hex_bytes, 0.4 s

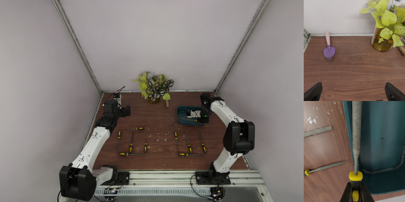R 338 789 472, 0 100 7, 24 -7 97, 14. L -212 650 504, 6 53 85, 100 -3 -5, 93. Camera 897, -1 76 65, 100 2 0

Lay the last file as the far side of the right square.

86D6BC8F4712844696FFF702A5F80D7077398B2000
